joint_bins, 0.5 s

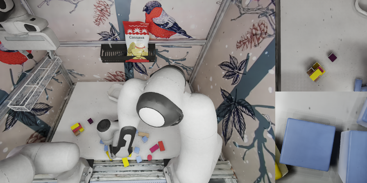R joints 48 24 16 -145 -29 167 33, 147 108 27, -1 0 -100, 97 25 -1, 47. L joints 2 -34 4 -116 2 80 52, 339 353 578, -3 0 -100, -1 -100 0, 78. Camera -120 -58 881, 65 0 -76, -1 -100 0

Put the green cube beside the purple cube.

128 128 128 128 128 128 128 161 128 128 128 128 128 128 128 255
